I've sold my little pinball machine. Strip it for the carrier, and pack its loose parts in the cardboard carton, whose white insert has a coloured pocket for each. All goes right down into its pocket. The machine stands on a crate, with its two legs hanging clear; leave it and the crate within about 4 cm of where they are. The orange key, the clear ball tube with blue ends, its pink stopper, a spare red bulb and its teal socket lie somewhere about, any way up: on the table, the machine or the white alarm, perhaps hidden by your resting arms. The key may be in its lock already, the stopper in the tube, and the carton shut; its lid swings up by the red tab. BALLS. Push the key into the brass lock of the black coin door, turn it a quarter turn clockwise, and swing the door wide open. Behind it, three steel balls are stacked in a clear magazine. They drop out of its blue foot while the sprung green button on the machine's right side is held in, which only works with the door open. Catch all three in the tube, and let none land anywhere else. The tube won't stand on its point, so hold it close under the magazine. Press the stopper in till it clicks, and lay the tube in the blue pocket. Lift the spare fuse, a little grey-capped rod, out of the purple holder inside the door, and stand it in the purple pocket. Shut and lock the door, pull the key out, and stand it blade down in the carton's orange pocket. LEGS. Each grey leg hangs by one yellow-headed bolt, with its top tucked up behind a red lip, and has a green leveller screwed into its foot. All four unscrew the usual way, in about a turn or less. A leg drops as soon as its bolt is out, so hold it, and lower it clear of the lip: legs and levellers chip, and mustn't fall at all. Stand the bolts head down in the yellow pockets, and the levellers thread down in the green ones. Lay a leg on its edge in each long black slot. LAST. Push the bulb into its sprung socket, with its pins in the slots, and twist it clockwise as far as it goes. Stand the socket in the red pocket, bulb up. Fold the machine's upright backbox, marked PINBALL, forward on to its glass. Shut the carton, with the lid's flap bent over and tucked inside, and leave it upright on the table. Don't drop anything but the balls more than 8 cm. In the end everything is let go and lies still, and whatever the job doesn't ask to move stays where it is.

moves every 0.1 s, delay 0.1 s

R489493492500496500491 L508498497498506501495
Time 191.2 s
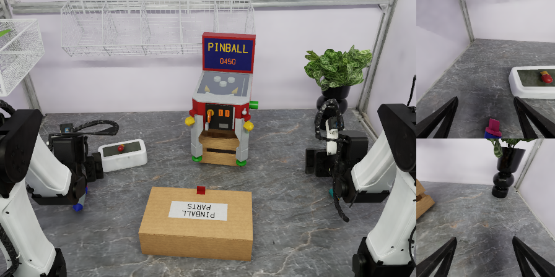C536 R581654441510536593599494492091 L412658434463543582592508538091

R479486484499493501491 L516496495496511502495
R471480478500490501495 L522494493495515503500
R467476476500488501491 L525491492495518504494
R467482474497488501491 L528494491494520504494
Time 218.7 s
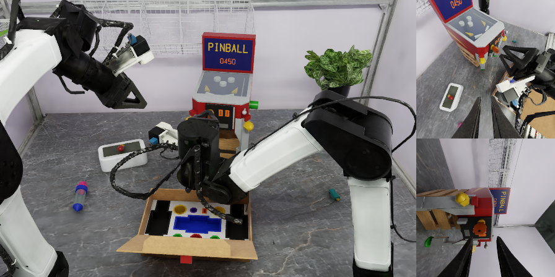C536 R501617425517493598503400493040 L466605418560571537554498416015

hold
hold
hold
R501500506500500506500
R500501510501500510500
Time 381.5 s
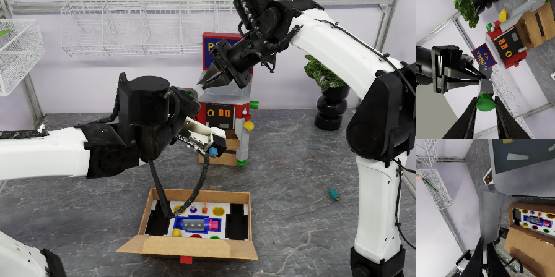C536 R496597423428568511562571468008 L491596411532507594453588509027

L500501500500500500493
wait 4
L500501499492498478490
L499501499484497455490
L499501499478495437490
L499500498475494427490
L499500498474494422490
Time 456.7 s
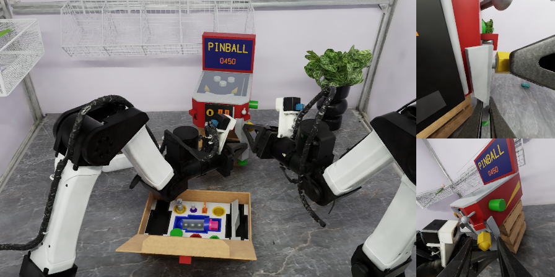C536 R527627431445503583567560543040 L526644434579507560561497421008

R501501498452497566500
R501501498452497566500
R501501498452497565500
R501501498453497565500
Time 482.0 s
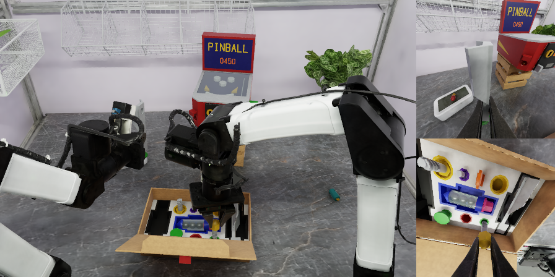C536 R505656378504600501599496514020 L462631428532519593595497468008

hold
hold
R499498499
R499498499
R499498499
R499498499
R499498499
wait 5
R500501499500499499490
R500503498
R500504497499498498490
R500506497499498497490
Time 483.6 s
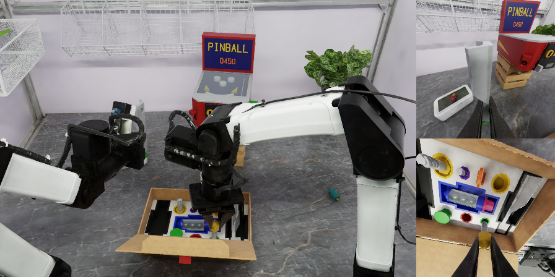C536 R504656378504600501599496514020 L462631428532519593595497468008

R500509498499499497490
R501512498499499497490
R501514500499499497490
R501516502
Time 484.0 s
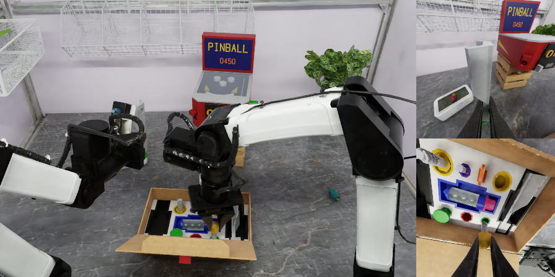C536 R504657377504600501599496515020 L462631428532519593595497468008

R502517502499500498490
R500500500500500500490
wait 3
R501497503500501501490
R503494506501502501490
R504491509501502502490
R504487510502503503490
R504488509502502503490
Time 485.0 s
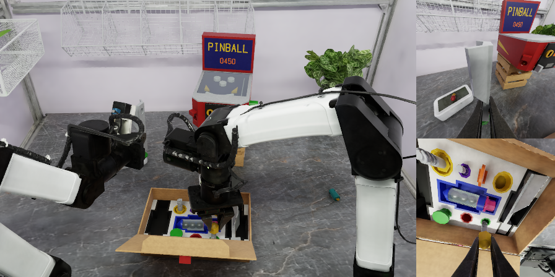C536 R504657377504600501599496515020 L462631428532519593595497468008

R503489507502502502490
R501494503501500501490
R501498501500499499490
R500500499
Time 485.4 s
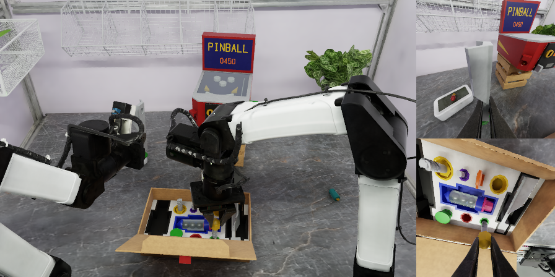C536 R505656378503600501599497513020 L462631428532519593595497468008

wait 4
R500502500500499499490
R500504499500499498490
R500506498499498497490
R500508498499498497490
R500511498499499496490
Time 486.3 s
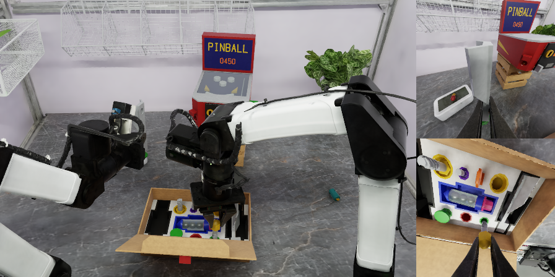C536 R505656378504600501599496514020 L462631428532519593595497468008

R500512498499499497490
R500512500
R501513502
R501514503
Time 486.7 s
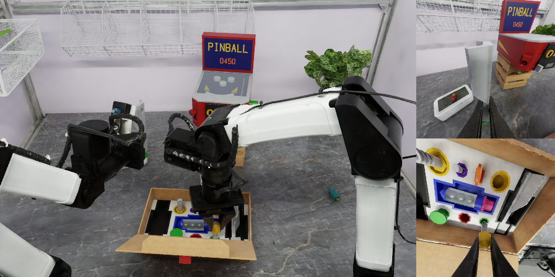C536 R505657377505600500599495515020 L462631428532519593595497468008

R501517503
R501520503
R500500500500500500490
hold
R500500501
hold
R499496504501501502490
R500493507502502503490
R500490510502503504490
R500487512503503505490
R500487511503503505490
R499489509503502504490
R498493504502501503490
R497497502501500501490
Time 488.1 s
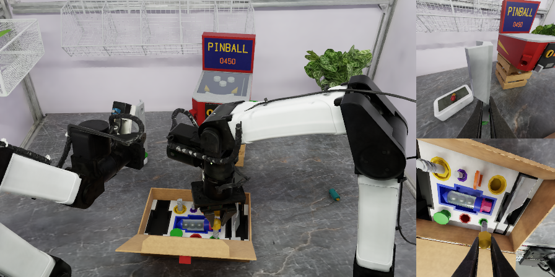C536 R505656379504600501599496513020 L462631428532519593595497468008

R497499500
R497499501
R498499502
R498499502
R498499502
R498499502
R498499502
R498499502
R498499502
R498499501
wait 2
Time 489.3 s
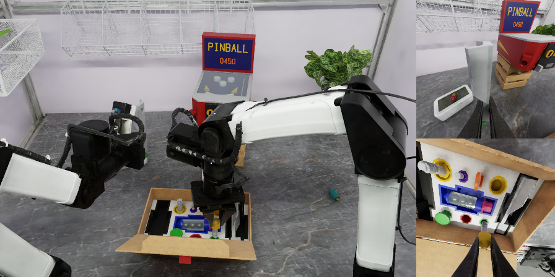C536 R505656379503600501599497512020 L462631428532519593595497468008

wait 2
R500501499500499499490
R500503498
R500505497499498498490
R501507497499498497490
R501510497499498497490
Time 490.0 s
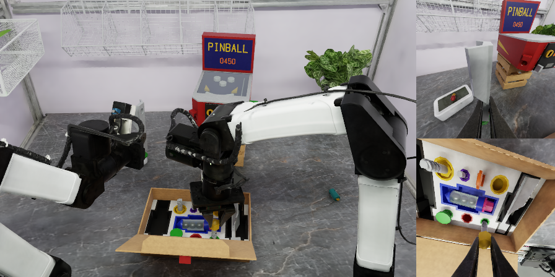C536 R504656378503600501599497513020 L462631428532519593595497468008

R502512497498498496490
R502515499498499496490
R504517501499500496490
R504517502499500497490
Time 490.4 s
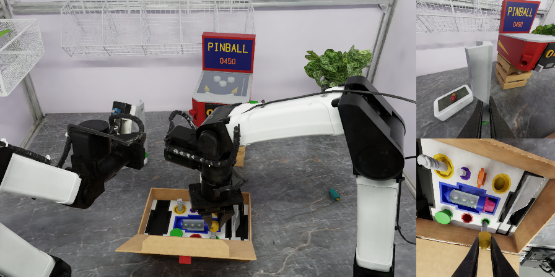C536 R504657378503600501599497514020 L462631428532519593595497468008

R505518501
R506520501499500497490
R500500500500500500490
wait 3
R501498503500501501490
R503495505
R506492506501502501490
R507489507501502502490
R507489506501502502490
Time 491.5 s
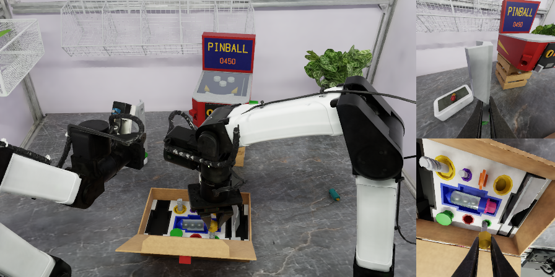C536 R504657378502600502599498513020 L462631428532519593595497468008

R507491505
R505497501500501499490
R505501498499500498490
R505503496499499497490
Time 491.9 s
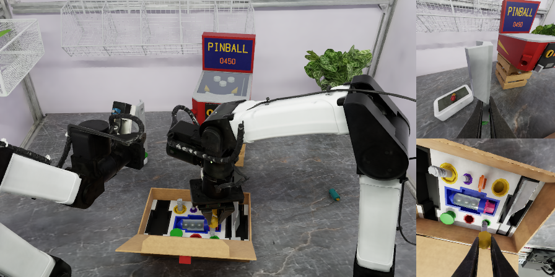C536 R504655379500600502599499512020 L462631428532519593595497468008

R505503497499499497490
R505503498499499497490
R505503498
R505503498
R505503498
R505503498
R505503498
R503502498
R502502499
R501502499
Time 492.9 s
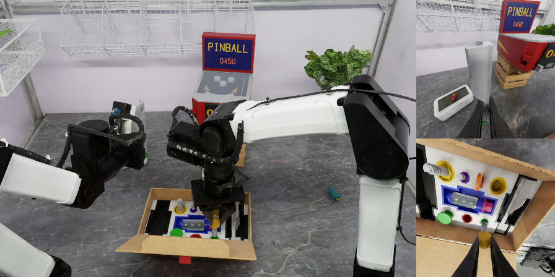C536 R505655379502600502599498512020 L462631428532519593595497468008

R501502500
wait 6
R500503499
R500505498499500499490
R500507497499500498490
R500509496498499497490
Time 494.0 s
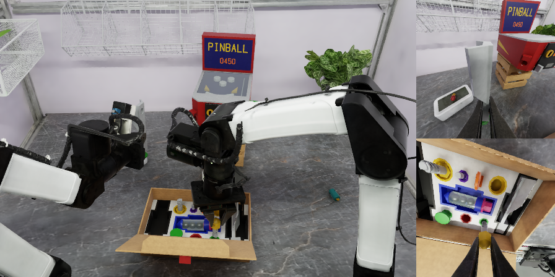C536 R505656379504600501599496513020 L462631428532519593595497468008

R500509495
R501508496
R501509498
R502511500
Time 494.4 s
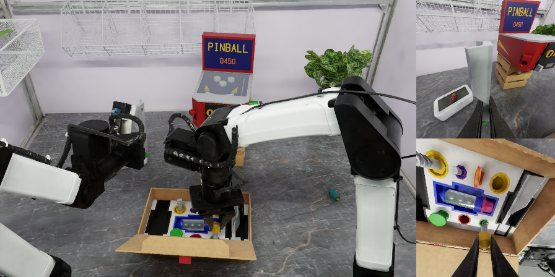C536 R505658378505600501599495514020 L462631428532519593595497468008

R503512500
R503513501
R502513501
R502512501
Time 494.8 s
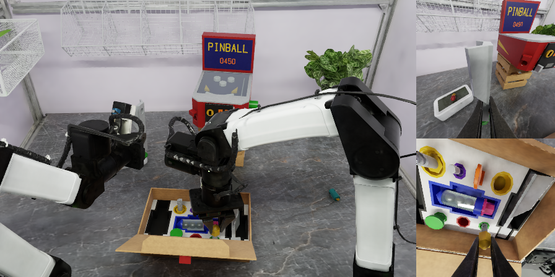C536 R505661378505600500599495515020 L462631428532519593595497468008

R502512501500502500490
R502512502
R502511502
R502508502
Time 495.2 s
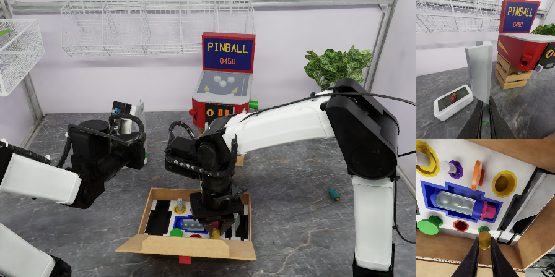C536 R505663378505600500599495515020 L462631428532519593595497468008

R502506501
R502504501
R502504501
R502504501
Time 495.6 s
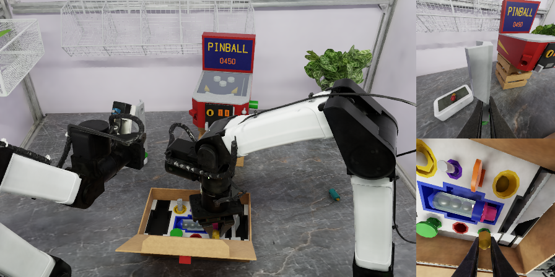C536 R505664378505600500599495515020 L462631428532519593595497468008

R502504501
R502503500
R502502500
R502502500
